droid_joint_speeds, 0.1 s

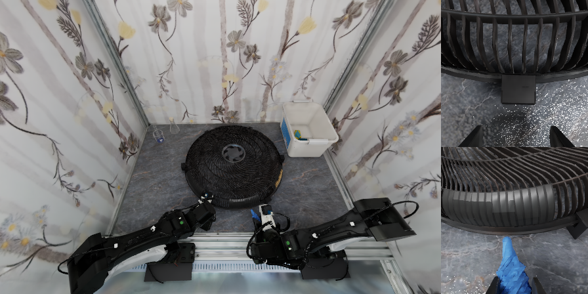R joints 97 80 31 -25 54 80, 105 -63 75, 78 26 -57, 22 -97 -14, 27. L joints -56 49 16 -28 -17 -28, 151 163 40, 50 -24 -83, -44 -90 -1, 59. Camera -127 88 870, 62 0 -78, -3 -100 -2

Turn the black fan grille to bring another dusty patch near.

[0.00, 0.00, 0.00, 0.00, 0.00, 0.00, 1.00, 0.03, 0.12, 0.00, 0.13, 0.02, 0.03, 0.37]
